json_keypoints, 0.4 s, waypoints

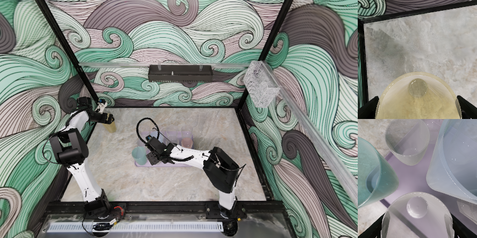R 273 68 94, 44 36 -82, 64 -77 0, 76. L 518 423 129, 56 -10 -82, -18 -98 0, 96. Camera -130 -64 879, 65 0 -76, 0 -100 0
{"right": {"points": [220.6, 24.9, 192.3, 242.6, 105.3, 93.6, 303.5, 31.6, 93.4]}, "left": {"points": [450.7, 434.2, 227.0, 508.1, 365.3, 128.3, 528.4, 479.7, 128.7]}}

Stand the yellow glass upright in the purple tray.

{"right": {"points": [219.5, 24.6, 198.6, 234.8, 113.2, 100.0, 309.2, 23.1, 99.8]}, "left": {"points": [450.7, 434.1, 227.0, 510.0, 375.6, 128.4, 526.6, 469.2, 128.7]}}
